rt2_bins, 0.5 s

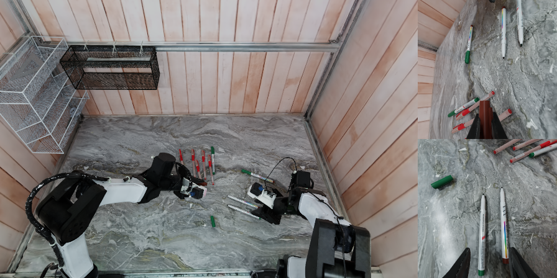R 232 -241 55, 28 63 -72, 91 -42 -1, 45. L 323 -40 74, 26 -81 -52, -68 22 -70, 12. Camera -129 -61 878, 64 -1 -77, -2 -100 0

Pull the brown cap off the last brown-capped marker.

0 121 123 126 128 128 128 132 128 128 128 128 128 128 255
